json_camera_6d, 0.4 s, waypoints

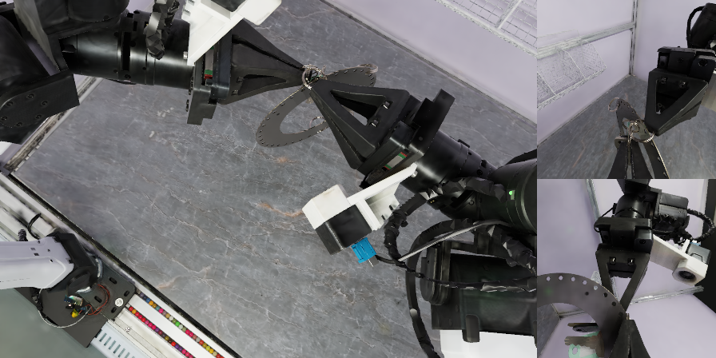R 51 -75 357, -82 -57 5, 17 -33 -93, 2. L 19 -98 371, 96 9 26, 0 95 -31, 2. Camera 769, 0 -27 -96
{"right": {"position": [0.051, -0.075, 0.357], "rotation": [-0.544, 0.754, -0.368, 0.171, -0.330, -0.928], "gripper": 0.002}, "left": {"position": [0.019, -0.098, 0.371], "rotation": [0.277, -0.297, -0.914, -0.001, 0.951, -0.310], "gripper": 0.002}}

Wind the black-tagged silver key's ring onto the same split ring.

{"right": {"position": [0.052, -0.075, 0.354], "rotation": [-0.543, 0.757, -0.363, 0.171, -0.323, -0.931], "gripper": 0.000}, "left": {"position": [0.018, -0.098, 0.369], "rotation": [0.031, -0.322, -0.946, -0.006, 0.946, -0.323], "gripper": 0.000}}
